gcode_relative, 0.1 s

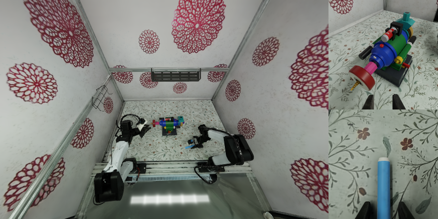R 163 -182 15, -13 56 -82, 97 23 0, 32. L 262 186 187, 53 -77 -36, -82 -57 0, 22. Camera -137 65 878, 65 -1 -76, -2 -100 0

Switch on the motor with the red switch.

T1 G91 G1 X0.0 Y0.0 Z0.0 A0.0 B0.0 C0.0 S0.0
